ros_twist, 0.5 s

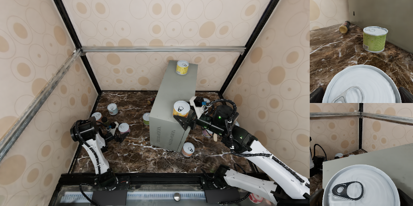R 236 -67 390, 63 76 -15, 77 -64 2, 92. L 331 281 44, 65 -75 -16, -75 -66 2, 92. Camera -127 69 872, 65 -2 -76, -1 -100 1

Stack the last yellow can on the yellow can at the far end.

right_twist: {linear: {x: 0.002, y: 0.001, z: -0.001}, angular: {x: 0.06, y: -0.07, z: -0.01}}
right_gripper: {position: 0.092}
left_twist: {linear: {x: 0.000, y: 0.000, z: 0.000}, angular: {x: 0.00, y: 0.00, z: 0.00}}
left_gripper: {position: 0.092}
